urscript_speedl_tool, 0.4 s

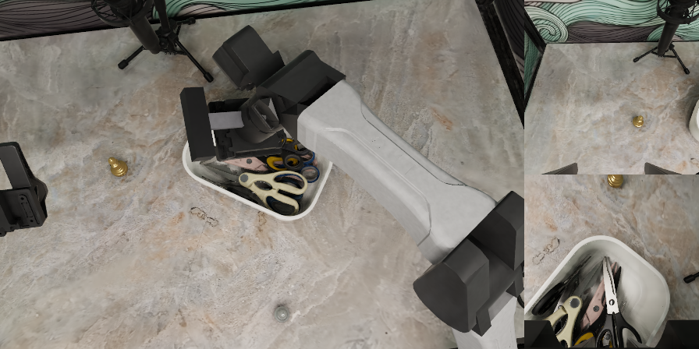R -11 630 286, -40 91 13, -19 -23 96, 35. L -320 520 154, -11 67 74, 99 1 14, 74. Camera 735, 0 94 33, 100 0 0

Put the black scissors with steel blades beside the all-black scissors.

speedl(in_tool([0.012, 0.011, 0.010, 0.04, 0.01, -0.07]), a=5) # right
rq_move(135) # right
speedl(in_tool([0.000, 0.000, 0.000, 0.00, 0.00, 0.00]), a=5) # left
rq_move(0) # left
